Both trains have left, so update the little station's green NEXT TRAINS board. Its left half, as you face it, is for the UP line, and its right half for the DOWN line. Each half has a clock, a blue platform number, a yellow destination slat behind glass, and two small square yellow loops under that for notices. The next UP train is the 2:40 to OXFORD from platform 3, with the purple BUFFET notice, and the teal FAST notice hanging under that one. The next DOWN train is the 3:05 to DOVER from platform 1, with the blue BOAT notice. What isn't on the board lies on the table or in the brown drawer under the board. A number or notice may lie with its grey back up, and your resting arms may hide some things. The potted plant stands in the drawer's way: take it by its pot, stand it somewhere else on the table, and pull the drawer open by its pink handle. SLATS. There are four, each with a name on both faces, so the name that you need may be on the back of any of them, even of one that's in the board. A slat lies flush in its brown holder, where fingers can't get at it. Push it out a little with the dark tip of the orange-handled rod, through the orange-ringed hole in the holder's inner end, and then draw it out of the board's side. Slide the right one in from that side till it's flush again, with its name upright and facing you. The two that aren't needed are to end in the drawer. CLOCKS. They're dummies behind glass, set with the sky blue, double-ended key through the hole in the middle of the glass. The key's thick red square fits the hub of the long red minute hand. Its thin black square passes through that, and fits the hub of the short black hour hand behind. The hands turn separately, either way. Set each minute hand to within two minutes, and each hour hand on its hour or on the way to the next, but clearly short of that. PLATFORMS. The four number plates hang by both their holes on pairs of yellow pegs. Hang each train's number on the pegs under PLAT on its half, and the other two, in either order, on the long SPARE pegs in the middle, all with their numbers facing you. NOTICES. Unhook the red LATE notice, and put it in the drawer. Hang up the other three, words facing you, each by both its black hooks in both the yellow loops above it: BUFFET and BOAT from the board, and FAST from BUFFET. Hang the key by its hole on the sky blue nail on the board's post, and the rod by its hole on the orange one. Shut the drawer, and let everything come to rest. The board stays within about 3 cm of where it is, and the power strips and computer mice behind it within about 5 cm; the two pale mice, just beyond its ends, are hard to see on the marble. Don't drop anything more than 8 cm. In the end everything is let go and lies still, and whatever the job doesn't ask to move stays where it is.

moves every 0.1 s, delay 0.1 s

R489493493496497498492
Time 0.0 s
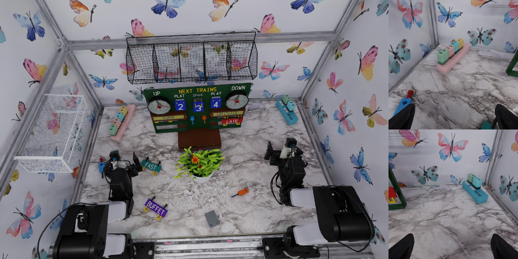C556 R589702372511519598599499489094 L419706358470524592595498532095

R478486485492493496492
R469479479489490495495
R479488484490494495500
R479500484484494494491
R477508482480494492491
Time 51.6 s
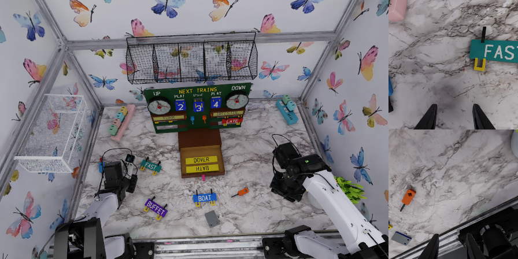C556 R575702316503600502585499447034 L423726346494576565596522483042

R477518513501522502500 L473501506511489493500
R474521514501523502500 L470501506511488493500
R472521516501525503500 L469499506513488492500
R475520514501521502500 L472499505512489493500
R473522515500522502500 L472499504512489493500
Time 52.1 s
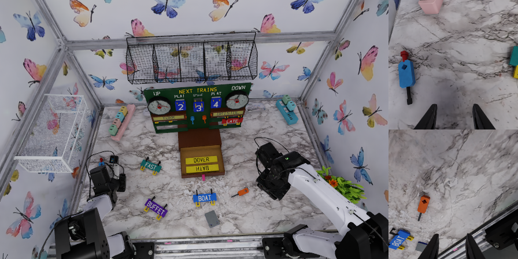C556 R565708321501600501570500428034 L409727346486570570599516504042

R472522515501523502500 L473497505513489493500
R472523515500521501500 L471498503512489493500
R475520515501519501500 L476498502511490495500
R479516514502517501500 L483497502510493496500
R481513513502514501500 L487497501509495497500
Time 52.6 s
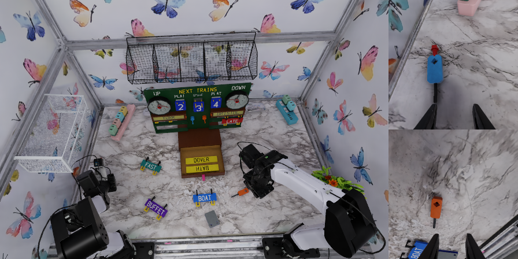C556 R555717324500600498553499415034 L397727346479564574597507521042

R484510512502512501500 L488498500508496497500
R486508511502510501500 L491499500506496497500
R489506510502508501500 L494500500505497498500
R490505508502507500500 L495500500505498498500
R491505508502506500500 L494500499505498498500
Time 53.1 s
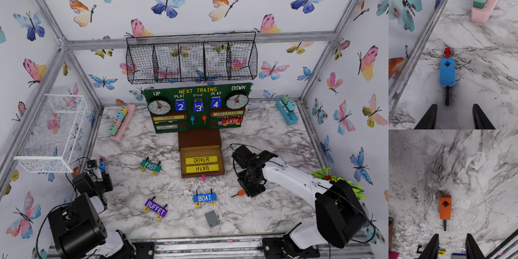C556 R550721326498600499543500410034 L392727346476561576596503528042

R490506507501506500500 L493501499505497498500
R492506507501505500500 L494500499505498499500
R494504506501504500500 L497500500504499499500
R496502505501503499500 L499500500503500500500
R497501504 L501500500503500500500
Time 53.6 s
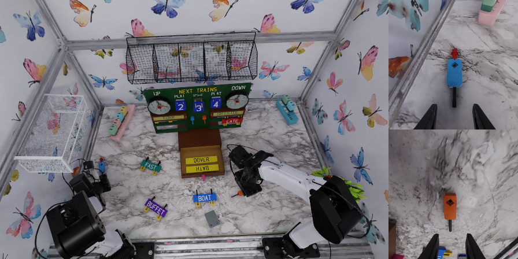C556 R547722327498600499539500408034 L390727345475560576595501531042

R498501504
R499501503
R500501503
R500501502 L501501499
R501501502
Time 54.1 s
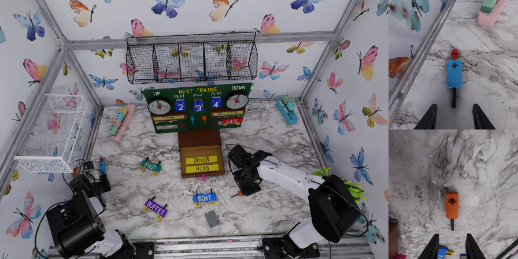C556 R547722328498600499537500407034 L390727345475559577595501531042

R501500502
R501500502
hold
hold
hold
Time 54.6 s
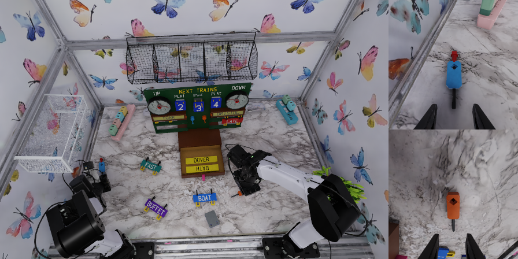C556 R547722328498600500537500407034 L390726346475557578595500531042

hold
hold
L498507507
L496511514499501499500
L496510516
L493501521503501502500
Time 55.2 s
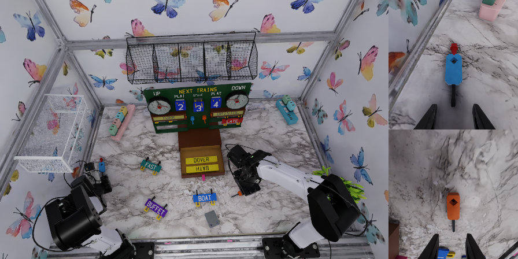C556 R547722328499600500537500407034 L390731346476561576595498531042

L492495522505501504500
L492496522504501504500
L493496518503501503500
L493495517503500503500
L494497515502500503500
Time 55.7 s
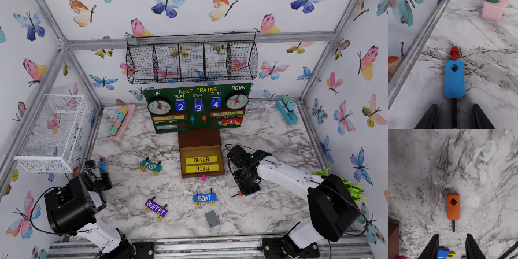C556 R547722328499600500537501407034 L388734350477560577595498530042

L496497513502500502500
L496499512
L496501511
L497501510
L498501507
